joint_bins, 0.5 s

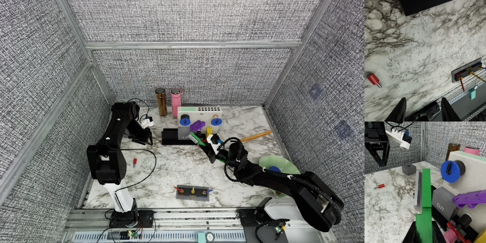R joints 36 76 26 40 -16 -4, 293 -38 190, 61 78 -16, 79 -61 3, 17. L joints 0 107 99 -89 21 19, 317 245 174, -11 -35 -93, -30 -88 37, 44. Camera -118 64 887, 63 0 -78, -1 -100 -1

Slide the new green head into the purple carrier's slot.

147 133 126 130 171 176 0 139 142 127 130 92 106 119
